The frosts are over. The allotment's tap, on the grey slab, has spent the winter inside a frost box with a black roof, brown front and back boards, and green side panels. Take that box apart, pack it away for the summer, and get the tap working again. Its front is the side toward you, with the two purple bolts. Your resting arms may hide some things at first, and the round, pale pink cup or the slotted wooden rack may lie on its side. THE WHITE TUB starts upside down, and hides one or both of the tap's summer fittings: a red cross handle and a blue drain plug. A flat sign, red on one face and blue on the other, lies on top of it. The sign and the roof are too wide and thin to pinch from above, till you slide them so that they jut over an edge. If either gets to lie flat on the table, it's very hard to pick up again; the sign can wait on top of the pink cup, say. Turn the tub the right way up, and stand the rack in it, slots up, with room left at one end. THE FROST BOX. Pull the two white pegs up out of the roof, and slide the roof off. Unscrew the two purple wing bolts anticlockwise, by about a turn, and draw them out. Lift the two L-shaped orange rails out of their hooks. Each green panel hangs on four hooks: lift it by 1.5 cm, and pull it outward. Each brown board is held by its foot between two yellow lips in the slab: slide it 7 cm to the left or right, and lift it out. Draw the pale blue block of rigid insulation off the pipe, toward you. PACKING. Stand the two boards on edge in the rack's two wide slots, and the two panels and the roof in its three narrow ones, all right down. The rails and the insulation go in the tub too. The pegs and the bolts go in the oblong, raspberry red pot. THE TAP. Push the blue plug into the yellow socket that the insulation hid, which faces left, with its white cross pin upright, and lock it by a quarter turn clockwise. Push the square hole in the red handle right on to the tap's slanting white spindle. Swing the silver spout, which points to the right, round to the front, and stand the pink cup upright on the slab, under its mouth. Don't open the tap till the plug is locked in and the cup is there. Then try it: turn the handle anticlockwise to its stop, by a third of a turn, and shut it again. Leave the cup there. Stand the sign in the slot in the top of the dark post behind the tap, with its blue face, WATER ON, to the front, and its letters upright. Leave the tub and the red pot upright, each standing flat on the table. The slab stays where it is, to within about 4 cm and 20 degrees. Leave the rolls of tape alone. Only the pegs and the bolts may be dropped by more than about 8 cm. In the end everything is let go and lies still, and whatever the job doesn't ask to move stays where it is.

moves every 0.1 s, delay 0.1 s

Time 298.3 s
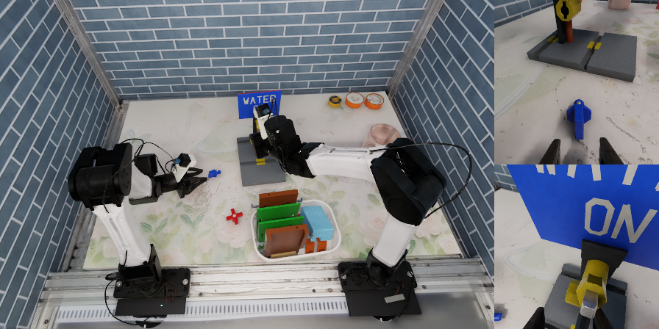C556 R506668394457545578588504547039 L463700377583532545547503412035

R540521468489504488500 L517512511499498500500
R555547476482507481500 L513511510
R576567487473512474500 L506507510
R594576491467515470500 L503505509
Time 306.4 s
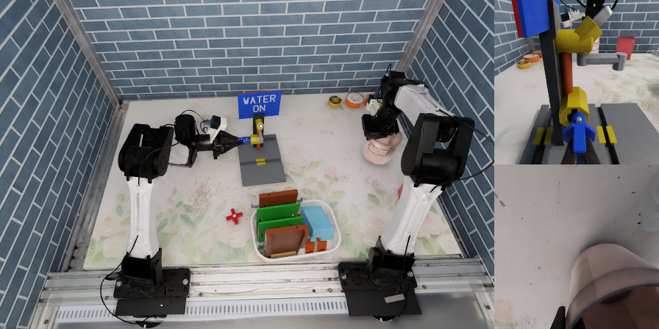C556 R601686403500598518600500499004 L494687402599506509509500400008

R435468463500488499497 L499501504
R428468455500488499497 L499501504
R429469453500488499497 L499501503
R432472454500489499497 L499501502
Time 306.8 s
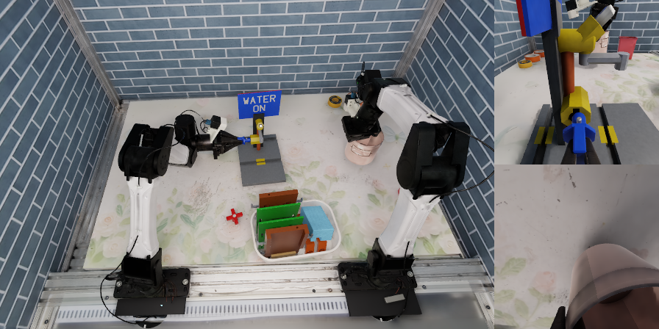C556 R580680394496598518599501515004 L494687402599506511511500401008

R434475455500490499497
R435476454500490498497
R436476454500490498497
R437475455501490498497
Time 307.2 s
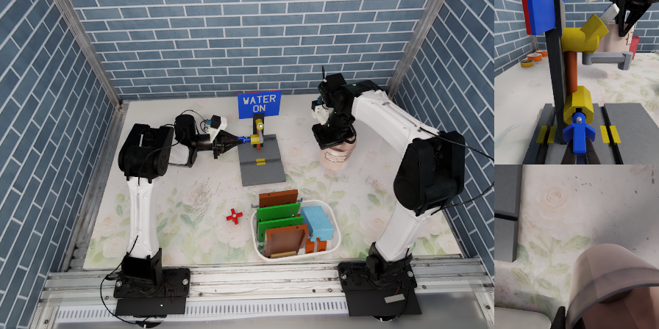C556 R551673380493598516594501535004 L494687403599506512512500401008

R435475461503490500497
R431472468506489501497
R427483477507486503497
R425499484506484502497
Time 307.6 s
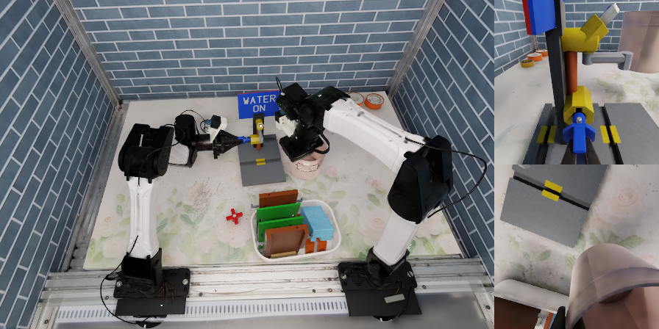C556 R526666367487598517585502553004 L494687403599506512512500401008

R438525493503486499497
R449539501501488498497
R467534507502492498497
R476523510503493500497
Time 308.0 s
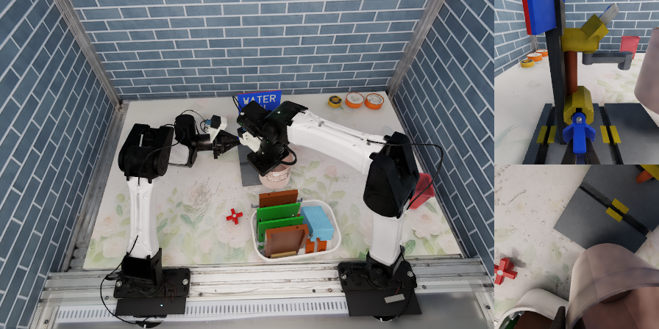C556 R508679363488599512575501566004 L494687403599506512512500401008

R483509510504495502497
R487502509505496502497
R491498506504498502497
R494496503503498501497
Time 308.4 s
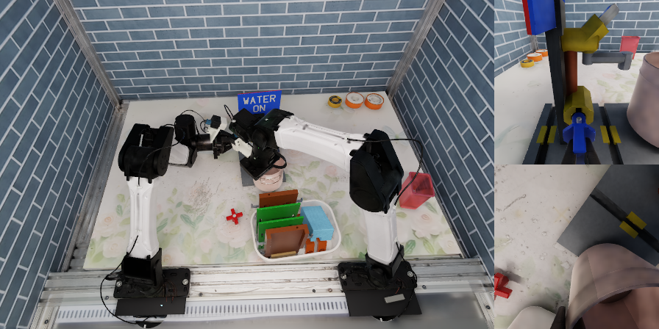C556 R505683365487598513573501569004 L494687403599506512512500401008

R496495502
R496495502
R497495501
R498496501
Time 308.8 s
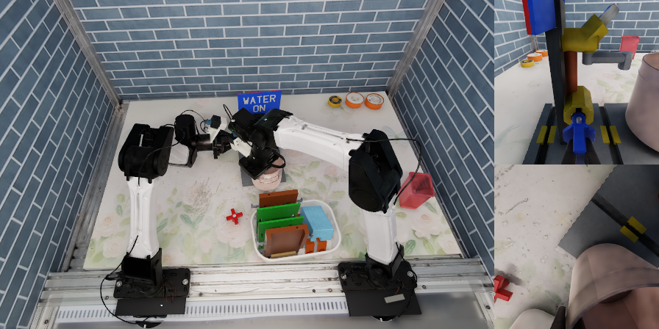C556 R504683365487598513572501569004 L494687403599506512512500401008

R498497500
R499497501
R500497502
R500498502
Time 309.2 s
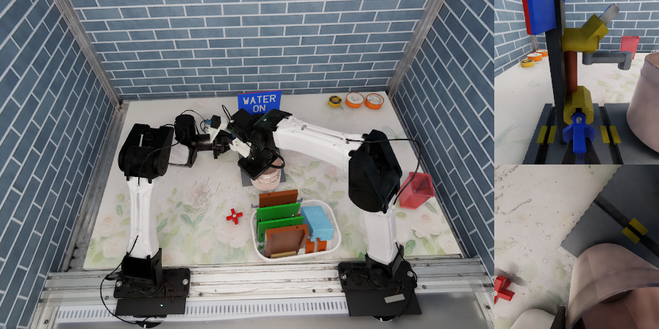C556 R503683365486598514572500570004 L494687403599506512512500401008

R501498502
hold
hold
hold
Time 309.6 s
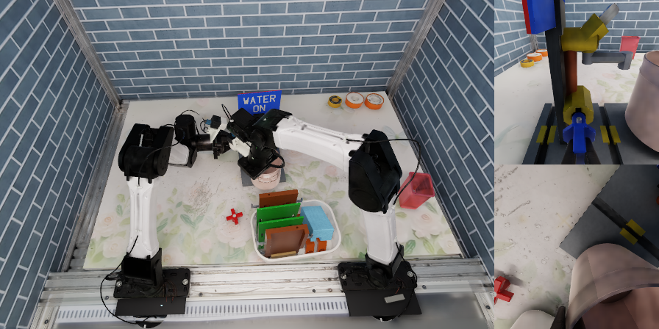C556 R503682366487598514572499570004 L494687403599506512512500401008

R502503499497490499497 L503500500
R503508497493480497497 L507500501
R503510508493473496497 L506500501
R505514519492469496497 L506500501
R508514522494473497497 L505499502
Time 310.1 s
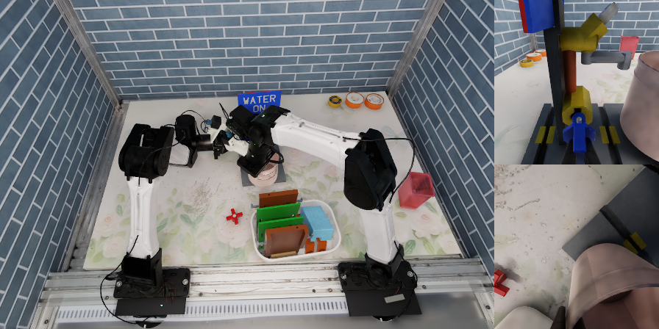C556 R502683369486599509555500583004 L494687403599506512512500401008

R510511518495477497497 L504499502
R507509519499484499497 L504499502
R505507510498489499497 L504499501
R503507500497493499497 L503498501
